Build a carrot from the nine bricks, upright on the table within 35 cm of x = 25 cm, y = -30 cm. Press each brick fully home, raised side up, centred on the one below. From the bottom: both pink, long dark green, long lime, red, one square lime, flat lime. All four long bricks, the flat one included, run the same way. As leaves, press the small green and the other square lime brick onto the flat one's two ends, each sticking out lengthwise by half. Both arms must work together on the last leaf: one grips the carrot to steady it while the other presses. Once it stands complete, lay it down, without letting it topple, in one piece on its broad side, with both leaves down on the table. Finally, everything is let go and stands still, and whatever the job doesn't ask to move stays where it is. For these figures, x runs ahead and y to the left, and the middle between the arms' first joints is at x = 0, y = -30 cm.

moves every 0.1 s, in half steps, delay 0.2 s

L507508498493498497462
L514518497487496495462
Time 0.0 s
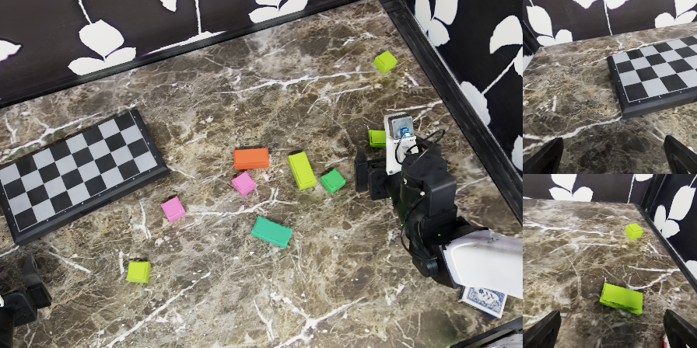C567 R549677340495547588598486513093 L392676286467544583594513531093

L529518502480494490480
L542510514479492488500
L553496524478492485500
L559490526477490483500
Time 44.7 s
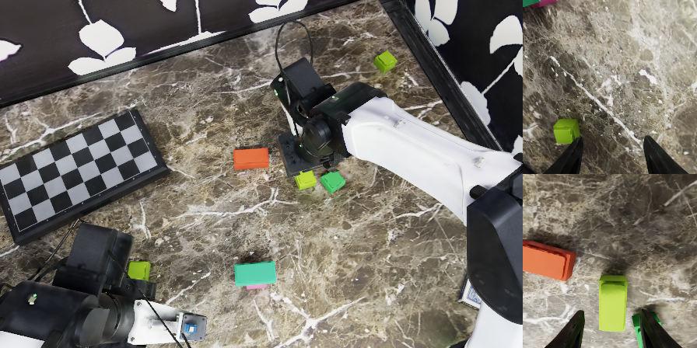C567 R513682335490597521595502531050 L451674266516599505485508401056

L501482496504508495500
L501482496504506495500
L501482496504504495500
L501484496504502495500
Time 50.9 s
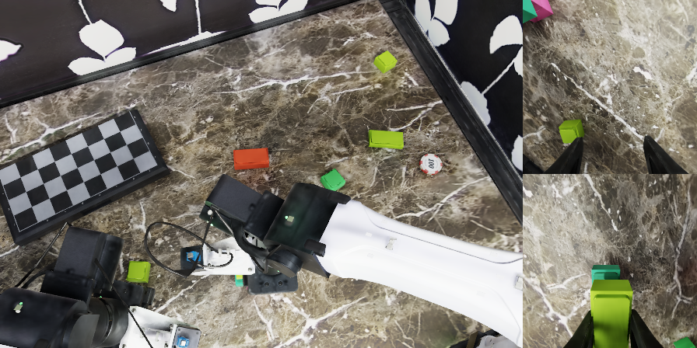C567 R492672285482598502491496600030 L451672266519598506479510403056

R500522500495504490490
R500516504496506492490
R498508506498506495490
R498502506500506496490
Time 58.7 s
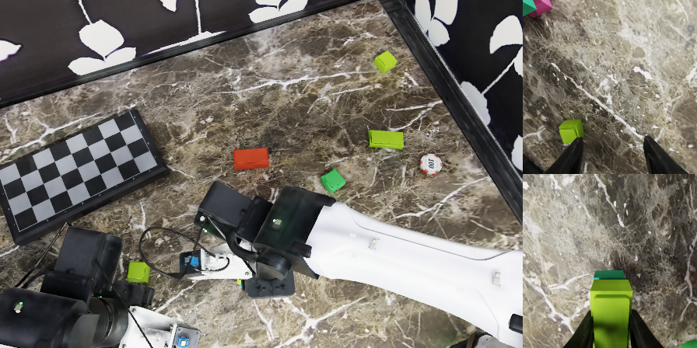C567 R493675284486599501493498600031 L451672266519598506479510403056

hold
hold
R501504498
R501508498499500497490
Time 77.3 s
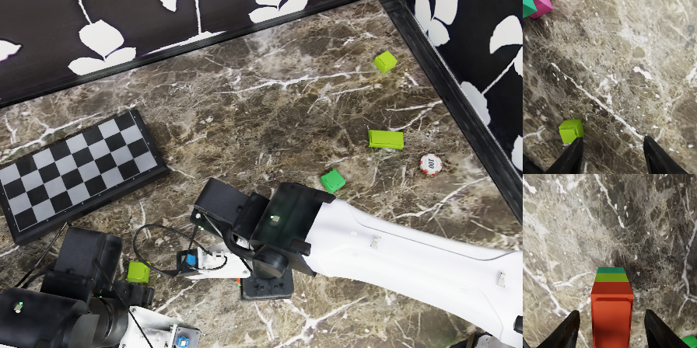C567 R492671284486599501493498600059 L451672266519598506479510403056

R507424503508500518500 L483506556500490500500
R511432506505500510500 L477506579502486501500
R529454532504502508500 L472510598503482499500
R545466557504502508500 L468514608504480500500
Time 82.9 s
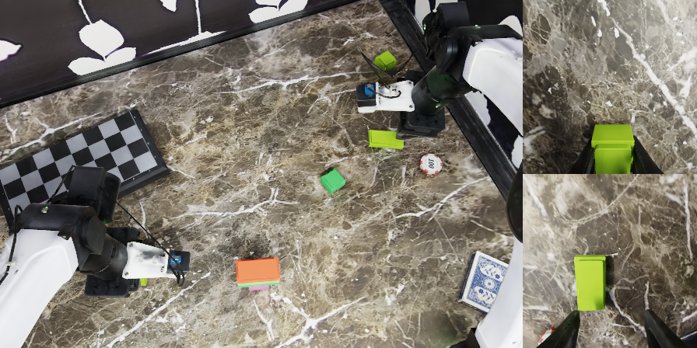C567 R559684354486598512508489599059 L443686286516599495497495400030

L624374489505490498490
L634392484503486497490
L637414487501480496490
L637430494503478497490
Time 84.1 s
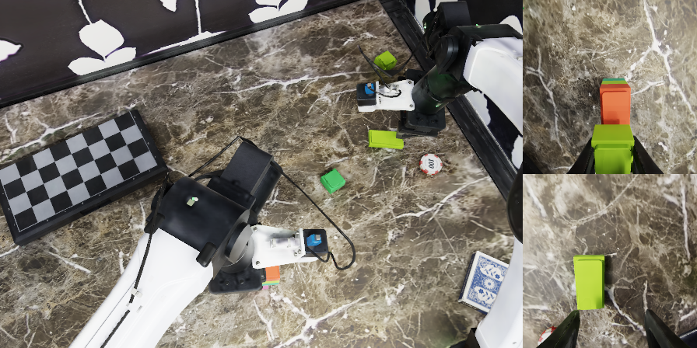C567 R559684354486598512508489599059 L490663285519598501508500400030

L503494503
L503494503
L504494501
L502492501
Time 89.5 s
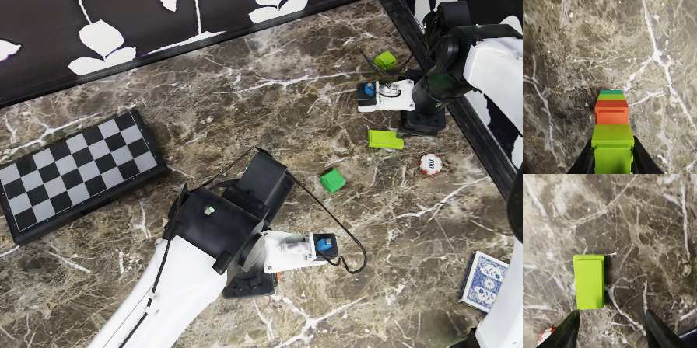C567 R559684354486598512508489599059 L494666284520598502509500400031

hold
hold
hold
hold
hold
L498502499
L496500500
L496500500
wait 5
L497496501
L497492501
L499492502
L499492502
L502492501
L502492501
L502494501
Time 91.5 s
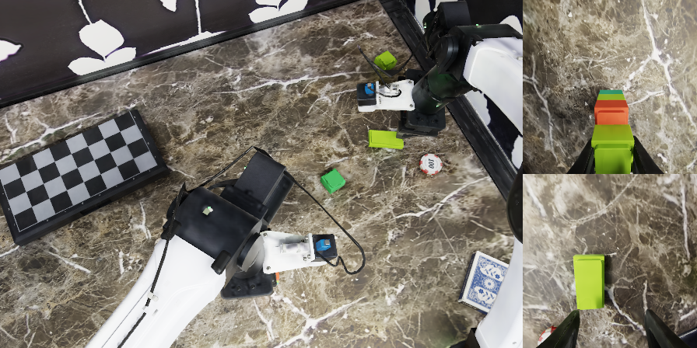C567 R559684354486598512508489599059 L493666284520598501508500400031

L503492503
L503494503
L505494504
L505494504
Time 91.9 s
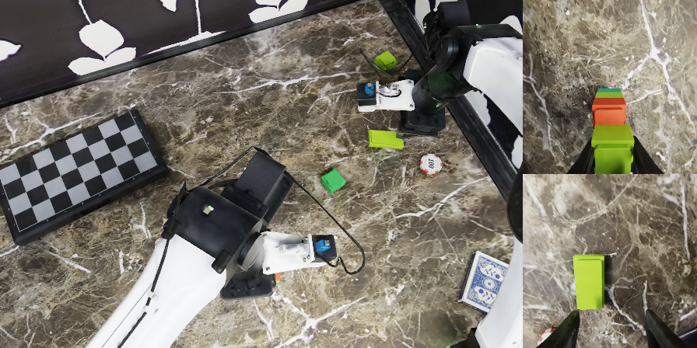C567 R559684354486598512508489599059 L493666283519598500508499400031

L503494503
L500494504
L501496503
L501496503
L501496503
L499496502
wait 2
L501498503
L503500503503500499490
L501500503
L501502503
hold
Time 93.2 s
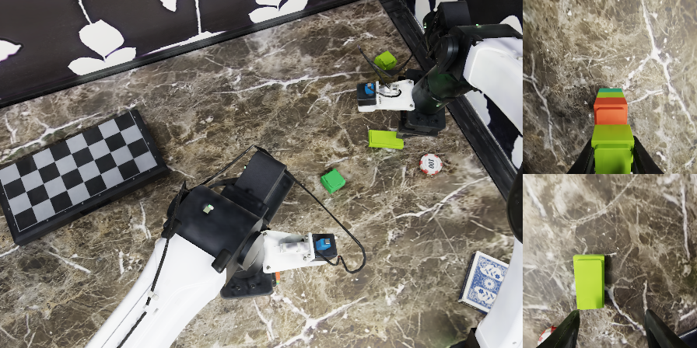C567 R559683354486598512508489599059 L493666284519598501508500400031

L500504500
L499506497
L499508497
L497508497
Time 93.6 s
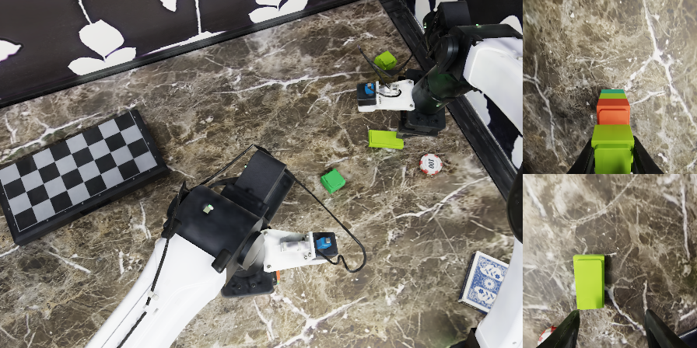C567 R559683354486598512508489599059 L494666284520598502508500400031

L497504497
L497504497
L500504496
L500504496
L500504496
L497504497
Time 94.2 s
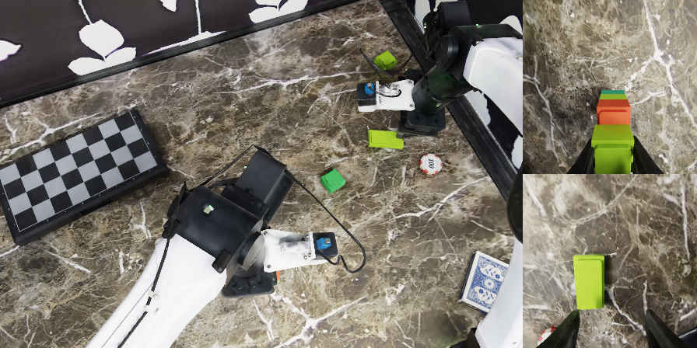C567 R559683354486598512508489599059 L493666284520598502508501400031

L497504497
L499504497
L499504497
L499504497
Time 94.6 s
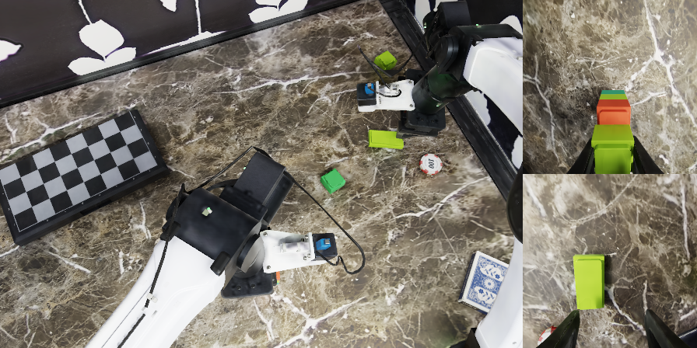C567 R559683354486598512508489599059 L493666284520598503508501400031

L499504497
L499504497
L498502495496500500490
L498500495
L498500495
L501500496
L501500496
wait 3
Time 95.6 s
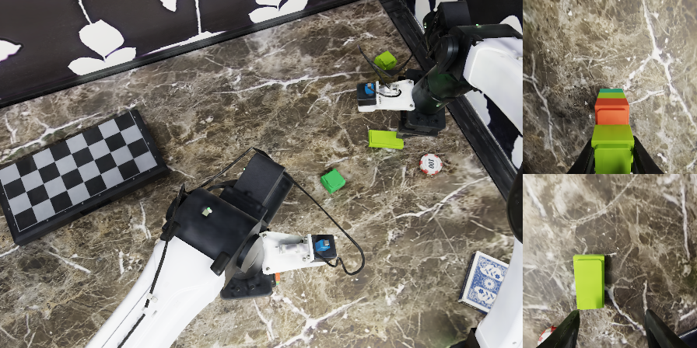C567 R559683354486598512508489599059 L493666284519598502508500400031

hold
L504500501
L504500501
L504500501
L504500501
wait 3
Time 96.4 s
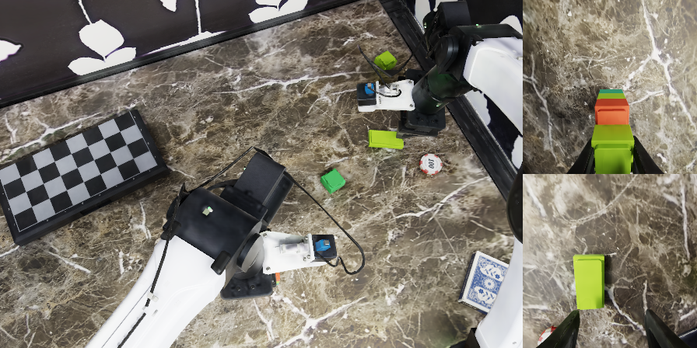C567 R559683354486598512508489599059 L493666284520598501508500400031

hold
L500508500
L498514499499500502490
L494524498497500503490
L493532495496500505490
L492538493493500506490
L491542490493500506490
L491540490493500508490
L491538490493500508490
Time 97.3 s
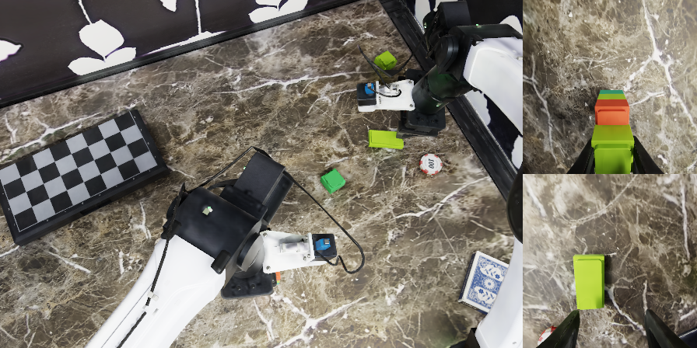C567 R559683354486598512508489599059 L493667284520598501509500400031

L491534490493500506490
L491534490493500506490
L491534490493500506490
L491534490493500506490
L491534490493500506490
L491534490493500506490
L493534491493500508490
L493534491493500508490
L491534490493500508490
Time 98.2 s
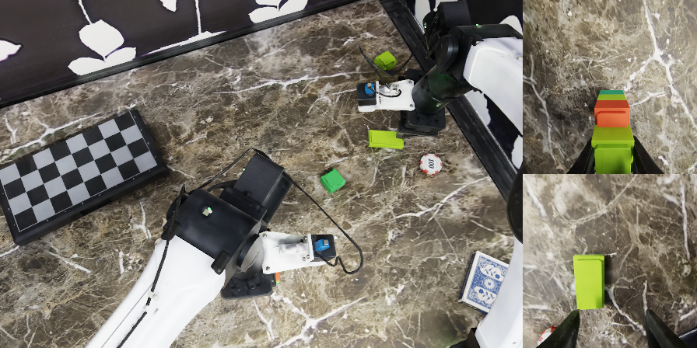C567 R559683354486598512508489599059 L493667284520598501509500400031

L491534490493500506490
L490534492493500508490
L491534490493500508490
L491534490493500508490
R491504496 L494514493494500504490
R481508495 L498496495497500501490
R474514488497502501500 L497496497497500501530
R467520479495502502500 L501496498500500500530
R476520478493502502500 L500496500500500500526
R487514482496502500500 L500490500
R496520488494502500500 L499480502505500498500
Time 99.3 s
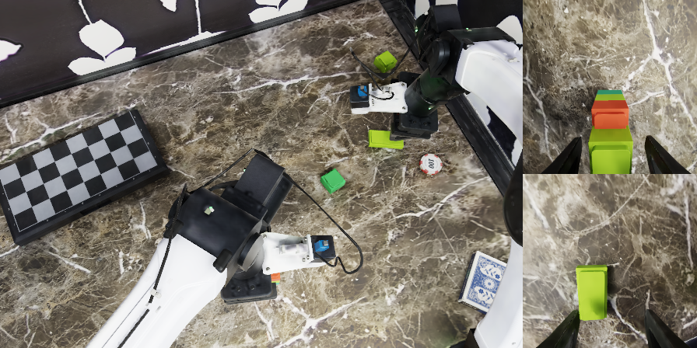C567 R555685353486598511508490599059 L493669283519598500509498400059

R497532484489502500500 L501472503506500496500
R498542482487502500500 L501458503510500495500
R500552478484500498500 L501444503514500492500
R500556478484500498500 L499428502516500491500
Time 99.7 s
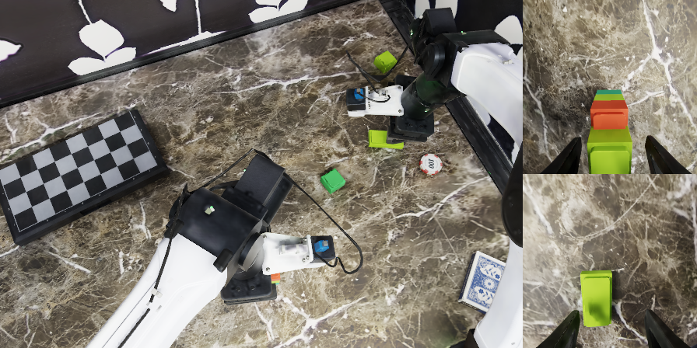C567 R555686353486598511509490599059 L493669283519598500509498400059

R500556478484500498500 L498410499519500488500
R499542480487500500500 L499404504523500489500
R498534482489500500500 L502408507523498489500
R498530482489500500500 L505428515531488492500
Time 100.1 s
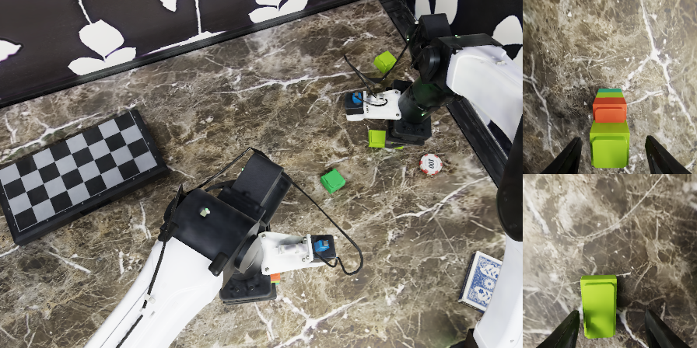C567 R555690352486599508509494599059 L493664283521598503509501400059

R498530482489500500500 L507446520537476492500
R498530482489500500487 L508460514546462492500
R498530482489500500487 L510464512552450487500
R497526484492500499460 L509464516558440483534
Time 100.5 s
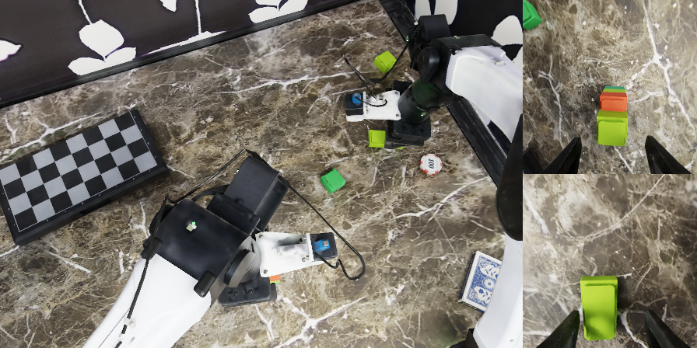C567 R555690352486599507509494599054 L493661282522597513515510402059

R498518489494500500460 L511458523563432479534
R498508493496500500469 L509456527566426471518
R499506491496500500470 L509456527568424466500
R499490487494500500470 L507452526570424460500
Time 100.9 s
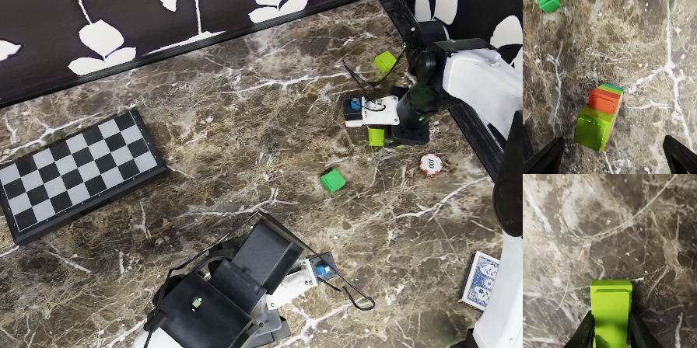C567 R555693350486599504509497600031 L493665277517592535539527412092

R498472482492500499470 L505448526571422454500
R490442475494500500490 L506446524573424448500
R480412473 L505444521572426444500
R450394456504496501490 L504442518571432441500
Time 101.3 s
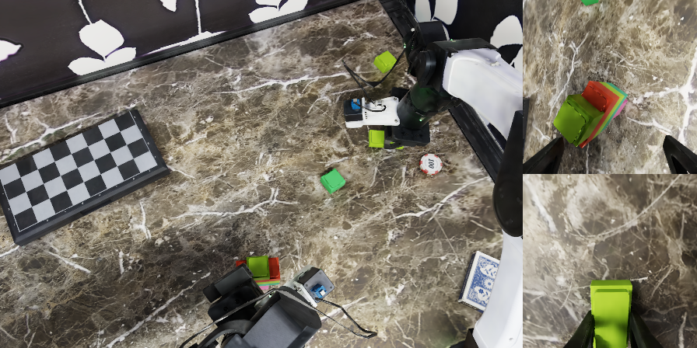C567 R555692348487599500509501600031 L494669273511579560565540435092

R425380438509494504490 L503440516572436439500
R403390410511492504490 L501438515569440436500
R398412389505494504490 L502442511566444437500
R403434383501496503490 L500450511561450440500
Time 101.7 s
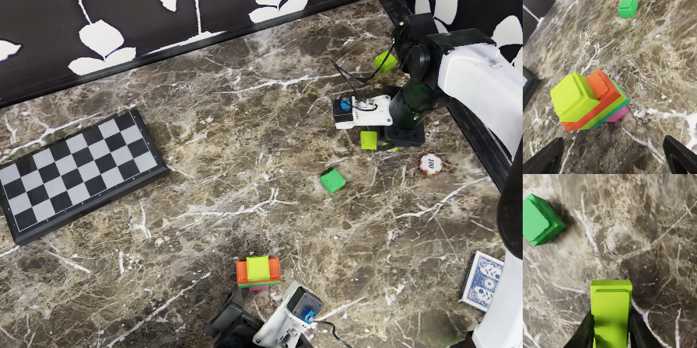C567 R544679340486599503504498600030 L494672270506560580585539464092

R406440386501498503490 L498460506558454443500
R407440388501500503490 L493464502553460445500
R408436391504500501490 L494460500550464446500
R410436392504502501490 L493460502547468449500
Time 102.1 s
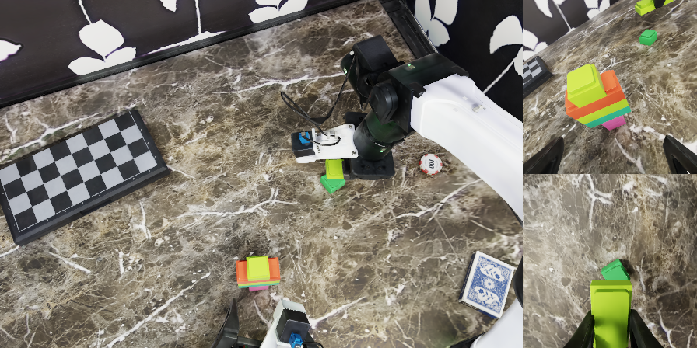C567 R525671321484599501497498600030 L495674269502541591595527486092

R415438391504504500490 L494460500546470451500
R416442394504506501490 L492464499542472456500
R414442399506506502490 L491464496540476457500
R421446419509508505490 L491464496534478459500
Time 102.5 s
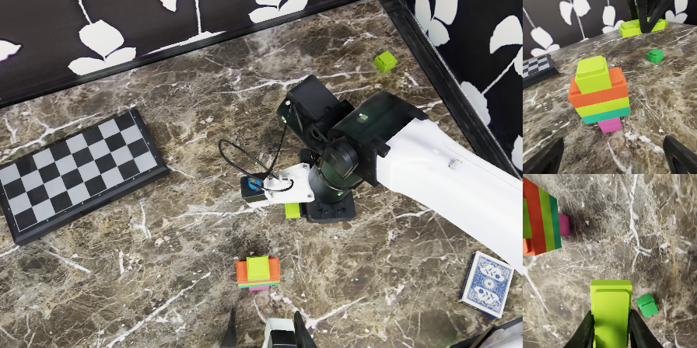C567 R508664302484599500490498600030 L496677268499526597599514498092

R426450434509510510490 L489468496530480464500
R455470455508512507490 L492478499525484473500
R473484471506512507490 L491494501520488480500
R488486491506510507490 L488498510515490489500
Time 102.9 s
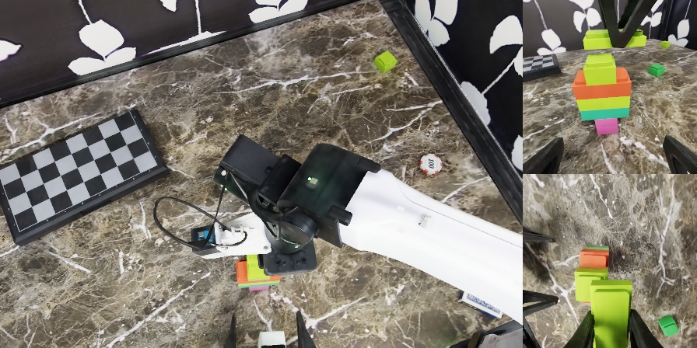C567 R496661287484599500489498599030 L496678268496516599600502504092

R495486502506508507490 L484496520511490493500
R496484509506506507490 L487482518509490493500
R496482509508504507490 L491474514508492490500
R496482509508502507490 L497470507508494490500
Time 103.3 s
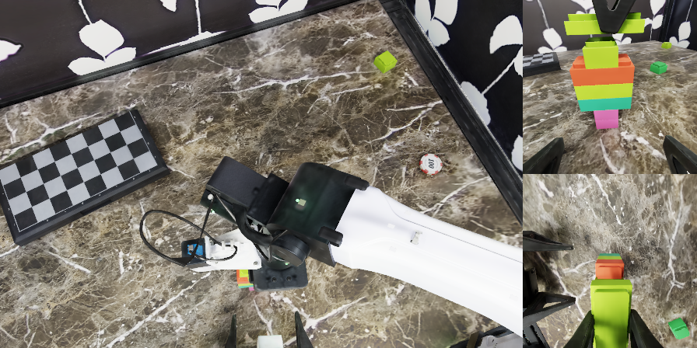C567 R495661284484599500492499600030 L495683269495514599600503505092

R496482509508502507490 L498472506508494490500
R497482507506500507490 L498472506507494492500
R498484506505500504490 L498472506508494490500
R499490504 L498476506507494492500
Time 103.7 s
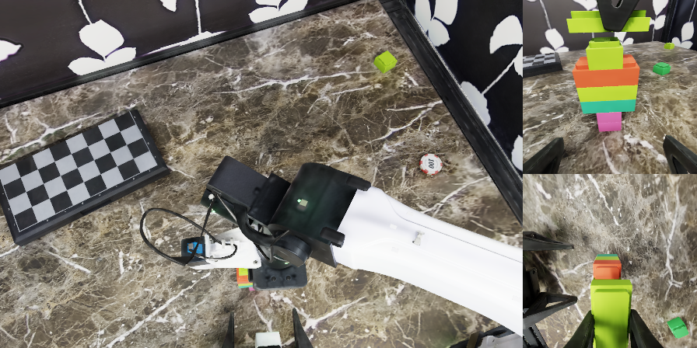C567 R495660285482598502493497600030 L495682269495513599600502505092

R499496504 L496480505505494493500
R497496501 L495484502503496497500
R497496501 L496490500
R497496501 L497490501
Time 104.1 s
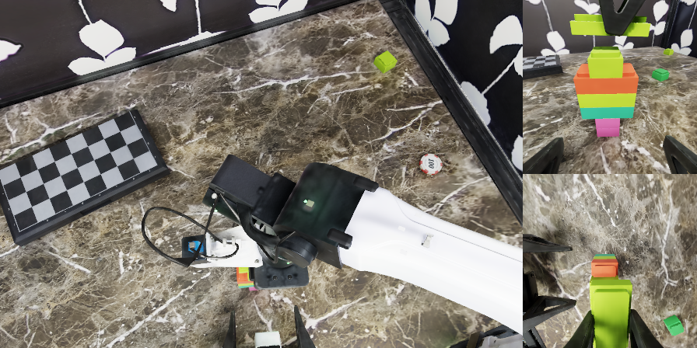C567 R495660285482598503493496600030 L495681270493511599600500507092

R497496501 L498494499
R497496501
hold
hold
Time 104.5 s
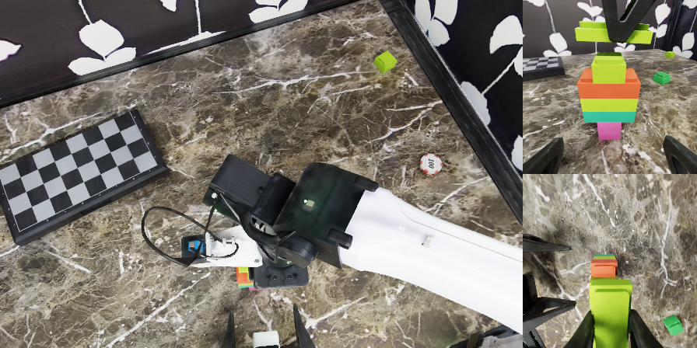C567 R494659286481598503493496600030 L495679270493510599600498508092

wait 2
R500506494
R500510489497500497490
R499514487
R499518487496500494490
R500522489494500493490
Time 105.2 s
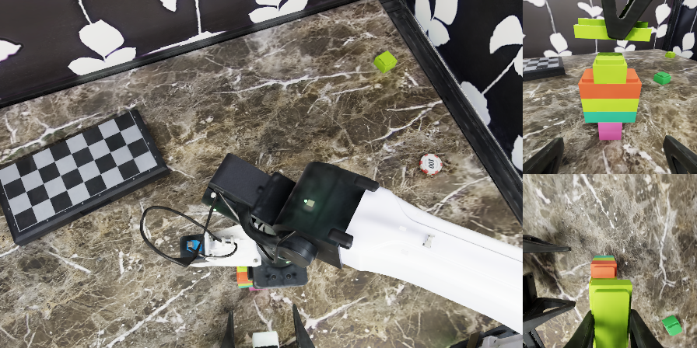C567 R494659285481598503493495600030 L495679270493510599600499508092

R501526492495500492490
R502524494494500493490
R502522494494500493490
R503518493496500494490
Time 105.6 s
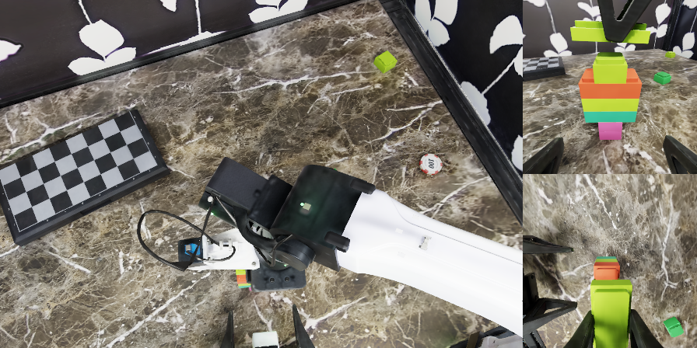C567 R494660285482598503493496600030 L495679270493510599600499508092

R502518494496500494490
R502518494496500494490
R502518494496502494490
R502514494495500496490
R502510494
